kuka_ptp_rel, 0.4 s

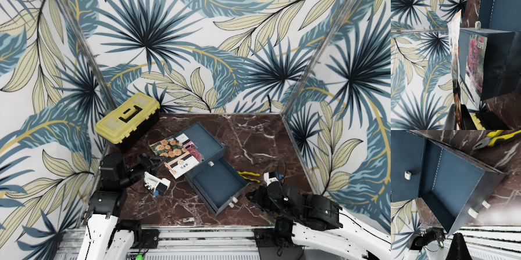R joints 62 32 44 -59 12 87, 116 -153 203, 47 51 -72, -31 -67 -67, 0. L joints -4 36 42 -28 44 106, 220 172 303, 63 -73 -26, -17 21 -96, 3. Camera -114 62 894, 63 -2 -78, -1 -100 1

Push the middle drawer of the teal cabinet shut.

R: PTP_REL {A1 -1.60, A2 -2.51, A3 -11.77, A4 9.53, A5 -0.57, A6 -1.01}
L: GRIP(0.0)
